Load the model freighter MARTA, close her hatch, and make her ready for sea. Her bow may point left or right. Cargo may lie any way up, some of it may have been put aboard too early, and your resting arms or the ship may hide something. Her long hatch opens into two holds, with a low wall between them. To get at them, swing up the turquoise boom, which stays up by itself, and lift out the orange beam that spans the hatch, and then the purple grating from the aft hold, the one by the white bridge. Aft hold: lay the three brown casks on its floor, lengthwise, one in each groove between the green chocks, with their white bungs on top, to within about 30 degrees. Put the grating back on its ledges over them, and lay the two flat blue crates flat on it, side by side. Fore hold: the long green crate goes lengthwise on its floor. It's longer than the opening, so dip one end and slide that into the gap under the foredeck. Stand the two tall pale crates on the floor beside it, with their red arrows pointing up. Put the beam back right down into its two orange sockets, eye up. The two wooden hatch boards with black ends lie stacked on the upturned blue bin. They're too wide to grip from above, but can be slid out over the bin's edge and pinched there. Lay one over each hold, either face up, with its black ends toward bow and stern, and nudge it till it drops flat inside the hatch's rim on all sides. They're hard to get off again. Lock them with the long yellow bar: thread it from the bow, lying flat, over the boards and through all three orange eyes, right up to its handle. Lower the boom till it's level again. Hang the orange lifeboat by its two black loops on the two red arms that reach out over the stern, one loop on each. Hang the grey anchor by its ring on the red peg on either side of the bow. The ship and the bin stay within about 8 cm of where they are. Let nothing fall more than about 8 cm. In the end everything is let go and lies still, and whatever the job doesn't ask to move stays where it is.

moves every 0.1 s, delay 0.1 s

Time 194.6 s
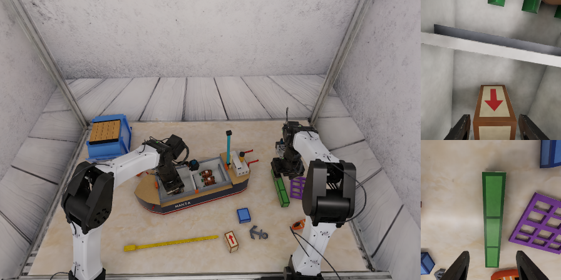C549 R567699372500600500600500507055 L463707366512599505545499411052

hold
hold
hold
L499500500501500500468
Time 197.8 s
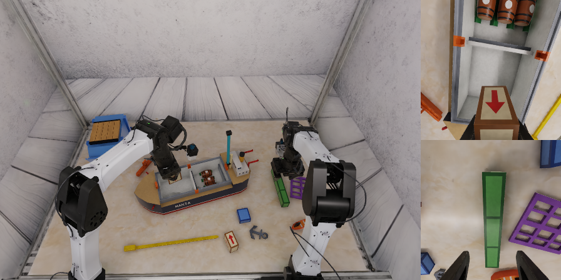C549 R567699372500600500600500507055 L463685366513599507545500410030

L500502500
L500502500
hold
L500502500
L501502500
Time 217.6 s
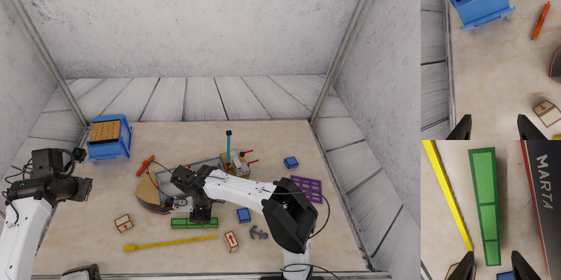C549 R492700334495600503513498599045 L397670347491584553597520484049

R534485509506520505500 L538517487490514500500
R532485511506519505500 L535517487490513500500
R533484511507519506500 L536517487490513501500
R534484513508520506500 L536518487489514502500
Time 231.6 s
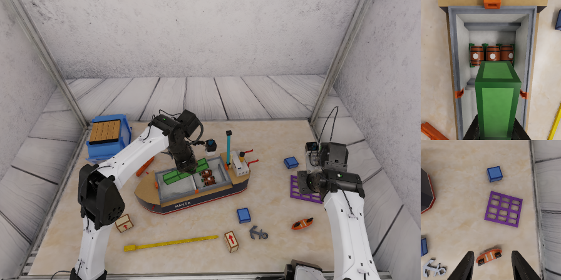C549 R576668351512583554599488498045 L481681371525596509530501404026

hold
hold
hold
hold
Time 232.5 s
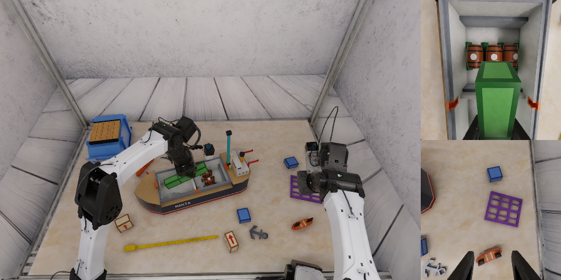C549 R576668351512583554599488498045 L479692372529595507531498405026

L495501500508501491490
L497504500506502493490
L498508499505502496490
L500506498504502497490
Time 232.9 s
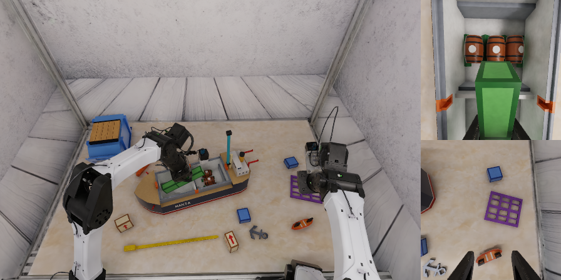C549 R576668351512583554599488498045 L476696371534594510531499405026

L499503497503501498490
L500496498503501498490
L500494498503501498490
L500494498503501498490
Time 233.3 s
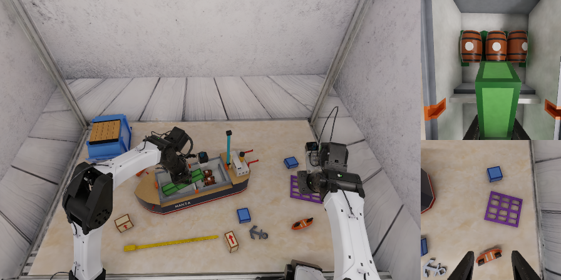C549 R576668351512583554599488498045 L476699371534593510530499405026

L500494498503501498490
L497495497502501499490
L493496496502501500490
L489498495501501502490
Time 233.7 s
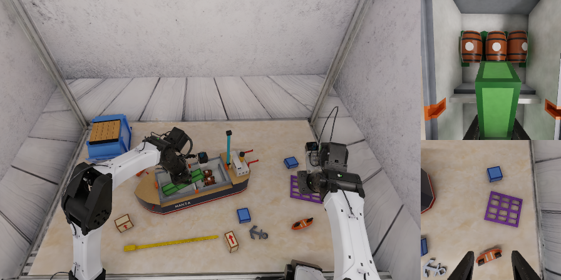C549 R576668351512583554599488498045 L476699371535593511530500405026

L485500493500501504490
L481501492500501505490
L478502490499501507490
L475503489499500508490
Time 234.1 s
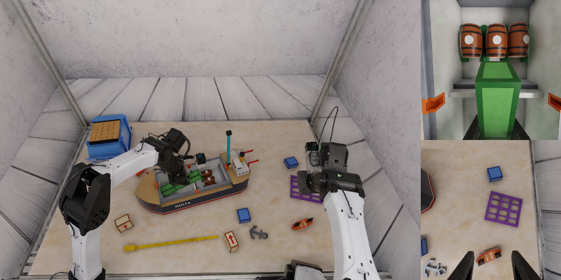C549 R576668351512583554599488498045 L473700370534594510529500404026

L474504489499500508490
L475503489498500508490
L477503489498500508490
L479502490498500508490
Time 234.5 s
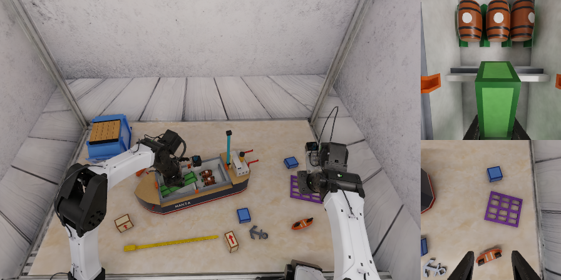C549 R576668351512583554599488498045 L468701369530595509530500405026

L481502489498500508490
L482503489498500509490
L482505489497500510490
L482508489496499513490
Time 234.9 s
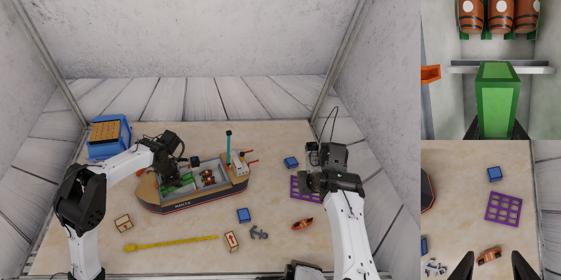C549 R576668351512583554599488498045 L467702369528595510529501404026

L482510488495499515490
L484514489494499518490
L487518491494499518490
L490519492494500517490
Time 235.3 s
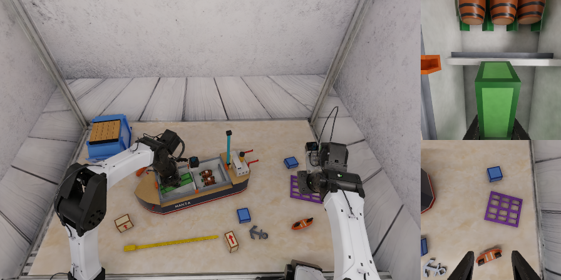C549 R576668351512583554599488498045 L465701369522597508530501405026

L490523491494499517490
L491526491494499518490
L492528492495500519490
L493530492495500519490
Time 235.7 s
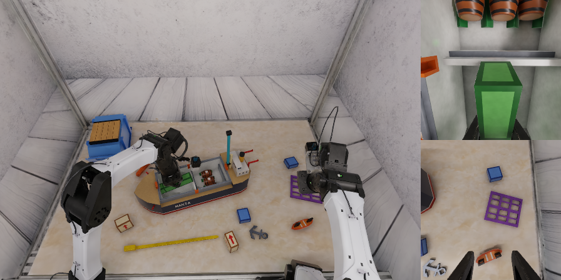C549 R576668351512583554599488498045 L465701369516599505530500405026

L493532492495500518490
L493532492496500516490
L493532492496499514490
L493532492496499512490
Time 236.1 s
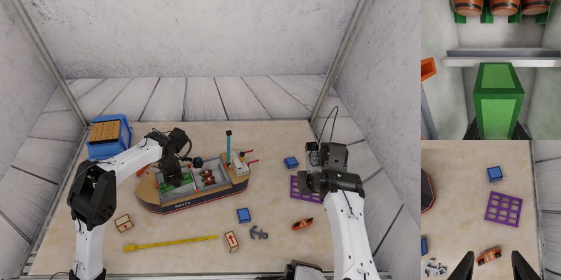C549 R576668351512583554599488498045 L465701369511599505529502404026

L494532492495499512490
L494532492495499511490
L494532492496499511490
L494532492496499511490
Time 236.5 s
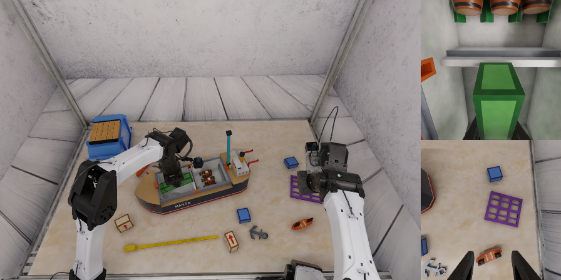C549 R576668351512583554599488498045 L465701369510599504529501404026

L493532492496499511490
L494532492496499511490
L494532492496499511490
L494532492496499511490
L494532492496499511490
L493532492496499511490
L500500500500500500490
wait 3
L503502500502501497490
L504503500503501493490
L499506495503500491490
L495507490502500490490
L500502491502501490490
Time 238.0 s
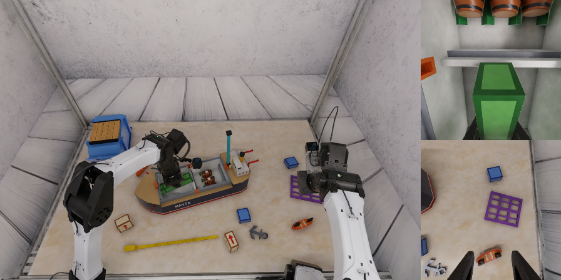C549 R576668351512583554599488498045 L465701369516598509530504405026

L504499493500501490490
L511500496498501491490
L517500497498501491490
L523498499499501490490
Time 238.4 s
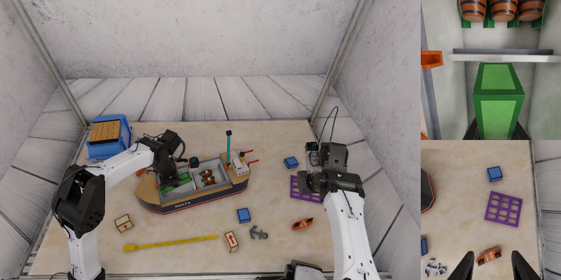C549 R576668351512583554599488498045 L464700369521597511530505405026

L527496501499501489490
L531494503500501487490
L535493505500501487490
L531494504500501490490
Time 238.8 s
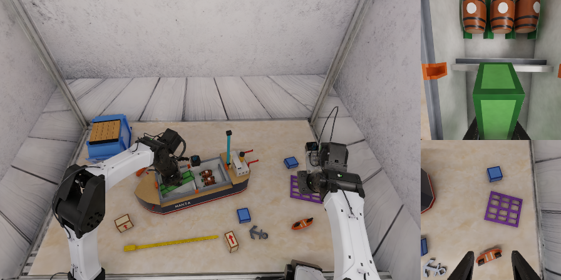C549 R576668351512583554599488498045 L469699370528595512530503405026

L527494503500500492490
L519490501499500494490
L514486500499500496490
L510482499
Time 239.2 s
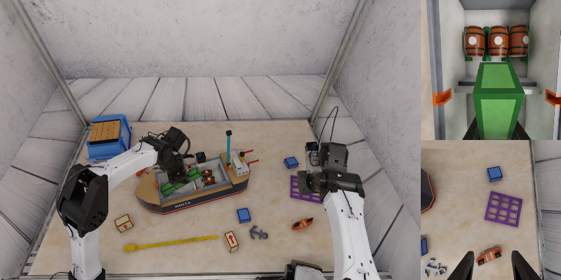C549 R576668351512583554599488498045 L475696372534593514529503404026

L506482496
L506484493496499502490
L506485493495499504490
L507487493494499506490
